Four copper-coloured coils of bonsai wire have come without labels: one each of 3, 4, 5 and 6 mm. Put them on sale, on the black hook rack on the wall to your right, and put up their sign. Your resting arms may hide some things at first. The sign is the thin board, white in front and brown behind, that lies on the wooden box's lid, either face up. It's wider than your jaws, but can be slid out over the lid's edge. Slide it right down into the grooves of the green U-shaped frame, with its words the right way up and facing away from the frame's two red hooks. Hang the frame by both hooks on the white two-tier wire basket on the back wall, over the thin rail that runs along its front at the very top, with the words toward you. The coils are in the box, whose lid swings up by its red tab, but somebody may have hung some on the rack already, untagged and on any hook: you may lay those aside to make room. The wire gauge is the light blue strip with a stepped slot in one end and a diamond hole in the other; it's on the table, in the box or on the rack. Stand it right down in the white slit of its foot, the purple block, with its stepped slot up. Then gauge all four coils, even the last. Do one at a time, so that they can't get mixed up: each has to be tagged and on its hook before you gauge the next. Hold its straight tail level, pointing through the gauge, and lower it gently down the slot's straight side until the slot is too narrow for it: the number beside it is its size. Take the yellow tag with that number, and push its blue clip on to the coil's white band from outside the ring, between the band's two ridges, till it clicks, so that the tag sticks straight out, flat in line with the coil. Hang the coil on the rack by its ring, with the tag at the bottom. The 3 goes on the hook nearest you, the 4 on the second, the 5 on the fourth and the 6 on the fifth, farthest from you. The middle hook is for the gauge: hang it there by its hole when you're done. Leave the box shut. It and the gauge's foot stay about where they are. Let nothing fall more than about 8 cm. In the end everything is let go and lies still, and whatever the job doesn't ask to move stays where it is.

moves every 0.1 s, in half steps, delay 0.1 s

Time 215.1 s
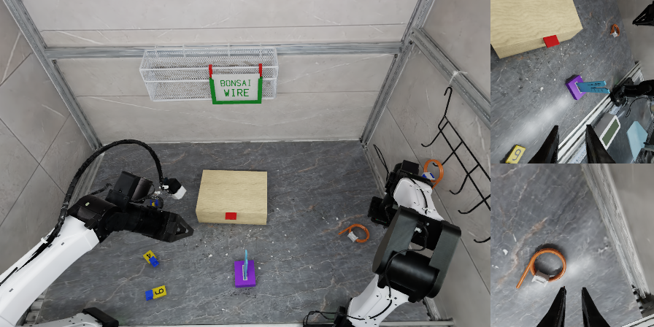C550 R605703355510599511591495459019 L463672334565574516572445458029

R472526488499484524500
R473520489499486520500
R473516492501490518500
R477510494503492515500
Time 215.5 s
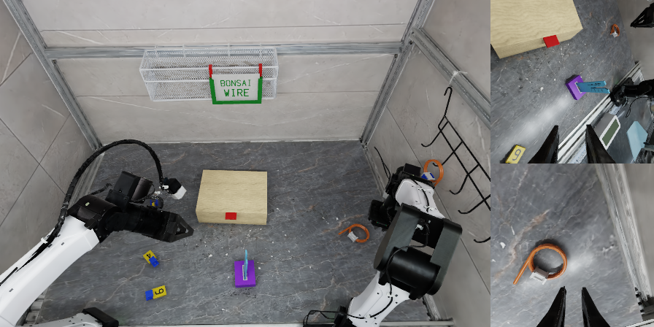C550 R605705354506599510593498463019 L463672334565574516572445458029

R478510495503494515500
R478510495503494515500
R478510495504494514500
R480508497503496512500
